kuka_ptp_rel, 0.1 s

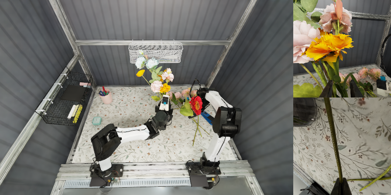R joints -5 111 89 -80 -20 -37, 321 -273 110, -17 38 -91, 47 -78 -41, 2. L joints -62 102 64 45 -47 3, 340 -72 304, 96 -26 8, -26 -97 3, 24. Camera -123 56 894, 63 -1 -78, -2 -100 0

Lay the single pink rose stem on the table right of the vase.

R: PTP_REL {A1 -0.13, A2 0.52, A3 -2.15, A4 2.74, A5 -0.12, A6 -0.17}
R: GRIP(0.0)
L: GRIP(23.8)
